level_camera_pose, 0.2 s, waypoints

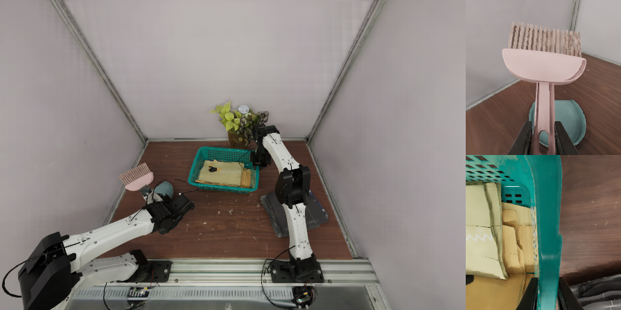R 121 692 494, -7 100 -2, 99 7 -11, 18. L -360 637 306, -69 27 67, 70 1 71, 21. Camera 798, -1 76 65, 100 1 0
R530673373493600498599507489018 L410659327431527567570501571021

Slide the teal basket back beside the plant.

R543673376500600499600500492000 L410659327431527567570501571000
